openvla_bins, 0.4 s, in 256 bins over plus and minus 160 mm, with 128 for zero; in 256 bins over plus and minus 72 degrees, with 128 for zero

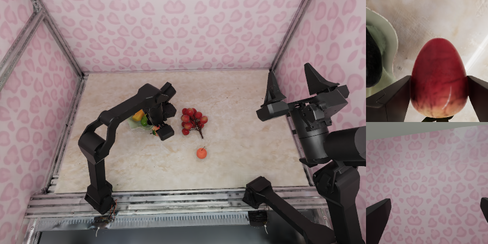R 239 -110 458, -26 -95 15, 96 -24 14, 86. L -107 30 919, 1 53 85, 53 72 -45, 45. Camera 901, 0 -53 -85

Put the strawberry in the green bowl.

128 128 128 128 128 128 255 57 82 141 127 104 89 81
